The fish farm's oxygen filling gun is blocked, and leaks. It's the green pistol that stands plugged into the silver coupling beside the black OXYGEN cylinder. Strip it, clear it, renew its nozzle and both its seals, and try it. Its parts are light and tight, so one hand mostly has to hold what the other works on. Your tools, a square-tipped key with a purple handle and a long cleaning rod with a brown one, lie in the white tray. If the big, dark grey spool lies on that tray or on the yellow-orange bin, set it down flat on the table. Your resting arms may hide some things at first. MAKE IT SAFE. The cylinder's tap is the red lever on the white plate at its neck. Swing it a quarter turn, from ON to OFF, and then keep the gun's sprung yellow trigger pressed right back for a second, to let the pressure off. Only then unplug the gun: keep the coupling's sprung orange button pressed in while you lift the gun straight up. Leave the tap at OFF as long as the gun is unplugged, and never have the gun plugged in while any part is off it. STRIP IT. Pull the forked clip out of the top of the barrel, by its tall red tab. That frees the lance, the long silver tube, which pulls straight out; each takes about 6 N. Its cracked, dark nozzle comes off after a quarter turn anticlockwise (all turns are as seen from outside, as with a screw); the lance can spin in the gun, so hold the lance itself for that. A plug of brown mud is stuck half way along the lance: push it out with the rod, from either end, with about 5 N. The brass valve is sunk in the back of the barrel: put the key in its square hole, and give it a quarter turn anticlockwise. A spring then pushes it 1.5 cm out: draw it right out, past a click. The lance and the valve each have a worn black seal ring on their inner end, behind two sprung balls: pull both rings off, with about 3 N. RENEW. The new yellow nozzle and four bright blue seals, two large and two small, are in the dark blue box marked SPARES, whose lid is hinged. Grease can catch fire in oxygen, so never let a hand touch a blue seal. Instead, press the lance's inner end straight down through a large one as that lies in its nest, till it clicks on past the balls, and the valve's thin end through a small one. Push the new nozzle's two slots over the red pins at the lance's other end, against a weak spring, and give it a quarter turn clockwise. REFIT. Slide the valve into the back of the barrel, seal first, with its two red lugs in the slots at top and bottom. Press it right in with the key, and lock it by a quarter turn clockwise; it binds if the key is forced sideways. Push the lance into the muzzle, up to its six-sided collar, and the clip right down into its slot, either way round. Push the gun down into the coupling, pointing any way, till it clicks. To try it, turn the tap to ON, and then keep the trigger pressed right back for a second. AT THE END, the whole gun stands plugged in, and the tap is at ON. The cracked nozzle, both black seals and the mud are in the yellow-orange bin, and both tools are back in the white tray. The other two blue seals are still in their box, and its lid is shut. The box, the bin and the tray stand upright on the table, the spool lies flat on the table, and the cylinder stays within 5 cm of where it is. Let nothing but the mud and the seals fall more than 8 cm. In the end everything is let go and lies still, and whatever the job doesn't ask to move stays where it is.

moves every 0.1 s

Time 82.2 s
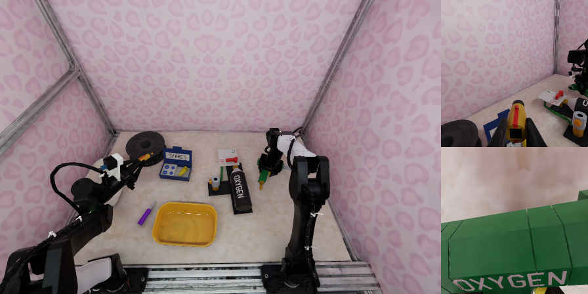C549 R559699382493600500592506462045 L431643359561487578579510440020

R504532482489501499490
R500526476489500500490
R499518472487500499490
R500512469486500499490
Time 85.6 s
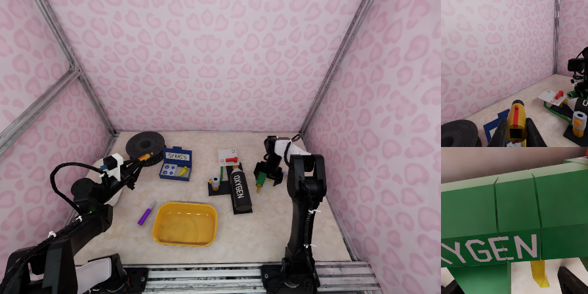C549 R560707376495599489592501461085 L431643359561488578579509440020

R497476493497500503500 L514519503481502494490
R495460501505500507500 L539521496469509491490
R494449509513501510500 L558519490460515489490
R493433506527502517500 L575505480455524487490
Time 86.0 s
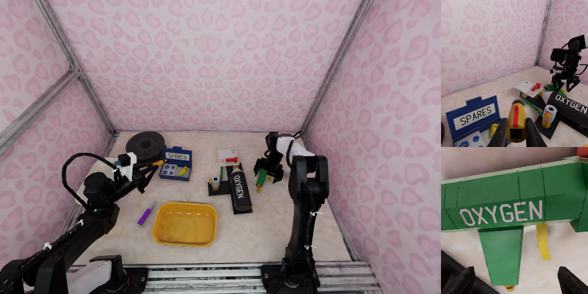C549 R558699377488599495591509460085 L446648356571503570570485430019

R493422500538502524500 L580496475450529486490
R491419485543501530500 L579488471447531485490
R487417482547499533500 L579481467446532485490
R477420481547495536500 L577474466448533485490
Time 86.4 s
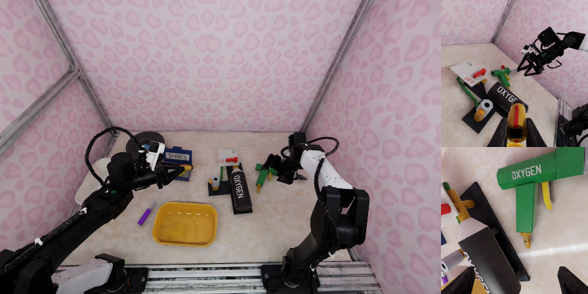C549 R557675367463587532581547465085 L473643349591516539541443429019

R471422479547491537500 L576466465451534485490
R464423478546485536460 L565467470460529487490
R459423474547481535460 L555469473468525489490
R453426471545477532471 L533479482480516493490
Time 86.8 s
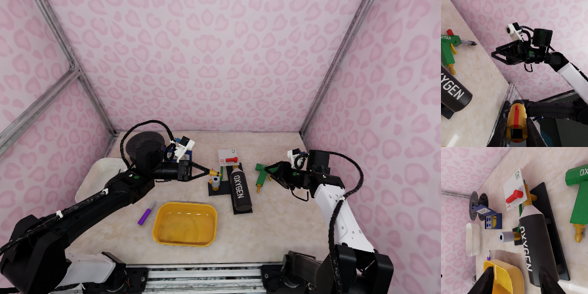C549 R549656356435551557560580496045 L494637341599514506515414451019

R450430467544475529491 L517484491491509496490
R453438469540476523500 L506486496499504497490
R455446471536478518500 L503486498502503497490
R459451476534481514500 L502486499503503497490
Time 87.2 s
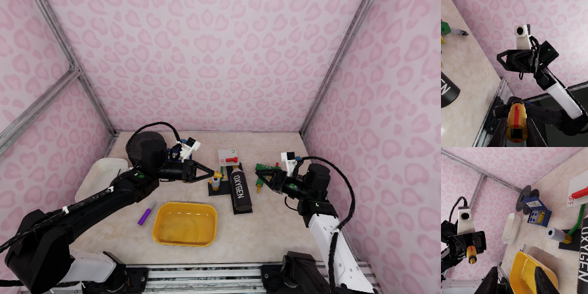C549 R534644346416515552535588532038 L497637339599514502513411457019

R462456479533485512500 L502486499504503497490
R459460477533485512500 L502486499504503497490
R456462474533484511500 L502486499504503497490
R458473478525485509500 L502488499503503497490
